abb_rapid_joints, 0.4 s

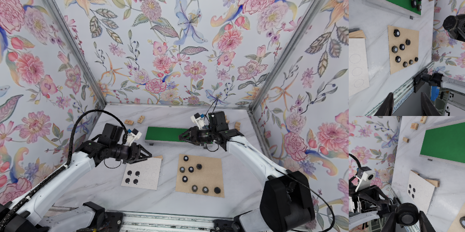R joints 19 91 67 -23 -51 33, 331 -51 217, 15 88 -45, 21 -47 -85, 30. L joints -18 70 52 -41 46 -34, 233 108 200, 15 -79 -59, -3 -60 80, 37. Camera -44 -36 809, 65 4 -76, 6 -100 -1
T_ROB_R: MoveAbsJ [18.8,91.4,66.9,-22.6,-50.6,33.4], vmax, fine, tool0;
T_ROB_R: g_MoveTo 29.9;
T_ROB_L: MoveAbsJ [-17.7,69.8,52.4,-40.7,45.9,-33.5], vmax, fine, tool0;
T_ROB_L: g_MoveTo 36.9;

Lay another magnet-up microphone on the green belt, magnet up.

T_ROB_R: MoveAbsJ [18.6,107.1,88.8,-51.2,-33.3,13.5], vmax, fine, tool0;
T_ROB_R: g_MoveTo 19.0;
T_ROB_L: MoveAbsJ [-17.1,70.7,45.9,-45.4,29.3,-28.0], vmax, fine, tool0;
T_ROB_L: g_MoveTo 36.8;
